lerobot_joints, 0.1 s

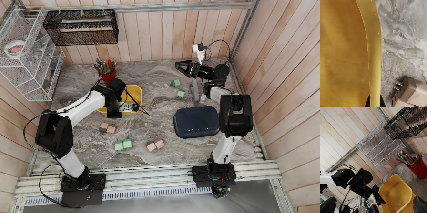R joints -2 103 61 75 -76 72, 408 -162 315, 27 95 14, 76 -12 -64, 92. L joints -29 99 73 -53 -5 64, 318 145 85, 21 -1 -98, -98 4 -22, 5. Camera -188 -47 948, 52 -3 -85, -7 -100 -1
{"right_j1.pos": -2.2, "right_j2.pos": 102.6, "right_j3.pos": 60.5, "right_j4.pos": 75.4, "right_j5.pos": -75.5, "right_j6.pos": 71.9, "right_grip.pos": 99, "left_j1.pos": -28.7, "left_j2.pos": 98.7, "left_j3.pos": 73.1, "left_j4.pos": -53.1, "left_j5.pos": -5.3, "left_j6.pos": 63.7, "left_grip.pos": 5}

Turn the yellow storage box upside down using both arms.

{"right_j1.pos": -2.2, "right_j2.pos": 102.6, "right_j3.pos": 60.5, "right_j4.pos": 75.4, "right_j5.pos": -75.5, "right_j6.pos": 71.9, "right_grip.pos": 100, "left_j1.pos": -33.5, "left_j2.pos": 89.1, "left_j3.pos": 65.3, "left_j4.pos": -41.0, "left_j5.pos": -9.1, "left_j6.pos": 65.0, "left_grip.pos": 0}
